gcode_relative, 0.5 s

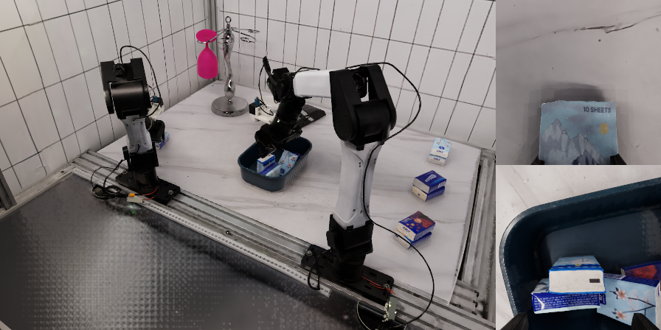R 217 9 117, 10 33 -94, 97 -26 1, 73. L 189 435 23, 55 14 -82, 25 -97 0, 41. Camera -589 -391 718, 69 41 -59, 52 -86 1

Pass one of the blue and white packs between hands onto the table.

T1 G91 G1 X0.7 Y3.3 Z-5.6 A0.5 B0.1 C0.5 S73.7
T2 G91 G1 X-0.5 Y-0.3 Z-0.6 A-0.3 B0.2 C0.1 S68.4
